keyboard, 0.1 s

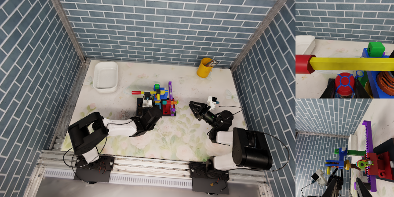R 263 750 406, -71 3 70, 12 99 7, 31. L 14 749 442, -3 22 97, 100 -2 4, 31. Camera 911, 2 86 51, 100 -2 0

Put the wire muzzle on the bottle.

R> x1 L> x11
